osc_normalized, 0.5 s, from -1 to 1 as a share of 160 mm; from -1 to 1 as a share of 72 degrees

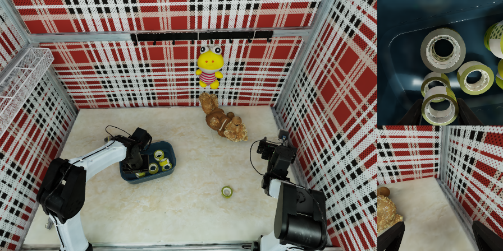R 414 -433 152, 91 -34 -24, -34 -94 4, 86. L 347 151 49, 13 1 -99, 9 -100 0, 41. Camera -101 -70 904, 63 1 -78, -1 -100 -1

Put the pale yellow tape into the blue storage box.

[0.000, 0.000, 0.000, 0.000, 0.000, 0.000, -1.00, 0.002, 0.000, 0.002, 0.002, -0.003, 0.002, 0.39]
